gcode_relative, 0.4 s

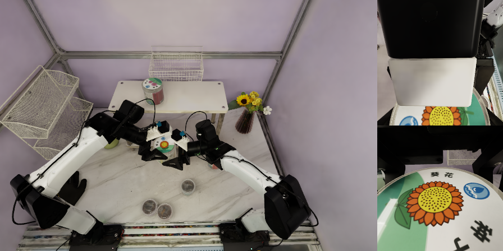R 242 13 259, 0 96 -27, 100 -1 -2, 90. L 242 16 298, -1 -76 -65, -100 0 1, 83. Camera -133 -60 885, 64 -2 -77, -2 -100 1

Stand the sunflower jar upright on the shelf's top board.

T1 G91 G1 X0.0 Y0.0 Z0.0 A0.0 B0.0 C0.0 S77.3
T2 G91 G1 X0.0 Y0.0 Z0.0 A0.0 B0.0 C0.0 S78.7
